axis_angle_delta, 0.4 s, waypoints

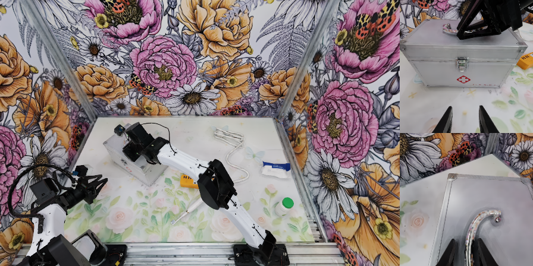R 380 241 175, 42 70 -58, 86 -51 2, 28. L 244 321 146, 78 -51 -35, -54 -84 1, 31. Camera -130 -69 868, 65 -1 -76, 0 -100 1

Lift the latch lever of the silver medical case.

right position: 0.3 -0.4 3.1; rotation: -0.60 -0.13 -0.79 0.5; gripper: 2.8
left position: 0.8 -0.4 -0.5; rotation: -0.40 0.62 0.67 0.3; gripper: 3.1
